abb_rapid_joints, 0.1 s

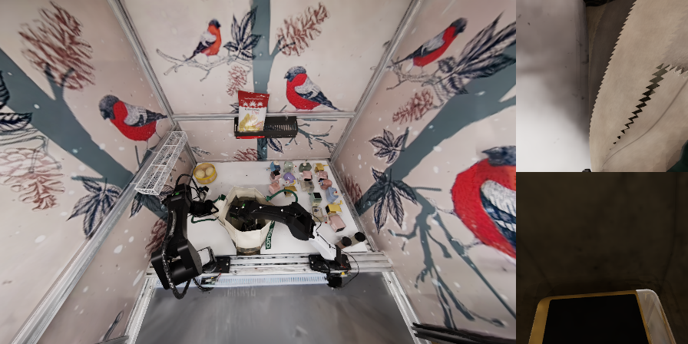R joints 68 135 110 -76 -16 75, 115 90 38, -34 -6 -94, -14 -98 11, 63. L joints 21 71 58 -74 37 18, 221 280 175, 25 -54 -81, -5 -84 54, 10. Camera -120 59 884, 65 -1 -76, -2 -100 0
T_ROB_R: MoveAbsJ [67.8,134.6,110.2,-76.1,-16.0,74.9], vmax, fine, tool0;
T_ROB_R: g_MoveTo 62.8;
T_ROB_L: MoveAbsJ [20.5,70.7,58.3,-73.6,36.8,17.9], vmax, fine, tool0;
T_ROB_L: g_MoveTo 10.3;

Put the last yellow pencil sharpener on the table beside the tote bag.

T_ROB_R: MoveAbsJ [67.6,134.5,111.8,-79.1,-15.6,75.1], vmax, fine, tool0;
T_ROB_R: g_MoveTo 22.7;
T_ROB_L: g_MoveTo 5.0;
